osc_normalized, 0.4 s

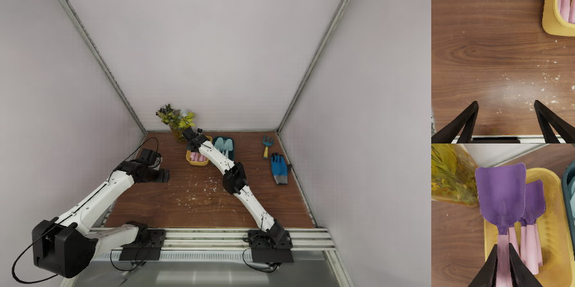R 493 95 111, 55 19 -81, -13 -94 -31, 20. L 267 262 131, 32 0 -95, 0 -100 0, 90. Camera -49 -60 800, 64 2 -77, 1 -100 -2

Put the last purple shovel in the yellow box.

[-0.008, -0.004, -0.025, -0.010, -0.003, -0.001, 1.00, 0.000, 0.000, 0.000, 0.000, 0.000, 0.000, -0.99]
